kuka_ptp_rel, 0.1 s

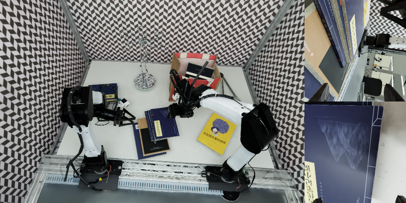R joints 39 97 71 -50 -12 25, 255 -52 99, 5 31 -95, 27 -92 -29, 69. L joints 8 106 49 -69 71 38, 219 173 95, -7 -96 -26, -1 -26 97, 52. Camera -170 45 867, 55 3 -83, 6 -100 0

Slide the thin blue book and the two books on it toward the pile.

R: PTP_REL {A1 0.41, A2 0.39, A3 -1.73, A4 2.17, A5 0.30, A6 0.80}
L: PTP_REL {A1 -1.15, A2 0.35, A3 -1.97, A4 5.47, A5 0.52, A6 -3.60}
L: GRIP(52.4)
